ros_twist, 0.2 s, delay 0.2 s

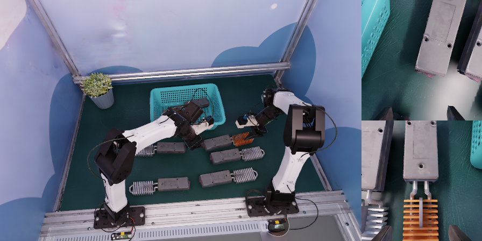R 312 -254 78, -9 58 -81, 98 18 2, 62. L 275 -27 102, 15 -37 -92, -90 -44 3, 59. Camera -193 48 936, 57 -1 -82, -7 -100 -3

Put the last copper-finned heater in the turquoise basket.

right_twist: {linear: {x: -0.001, y: 0.021, z: 0.009}, angular: {x: -0.01, y: 0.00, z: -0.03}}
right_gripper: {position: 0.021}
left_twist: {linear: {x: -0.001, y: 0.036, z: -0.017}, angular: {x: 0.01, y: 0.03, z: 0.10}}
left_gripper: {position: 0.060}
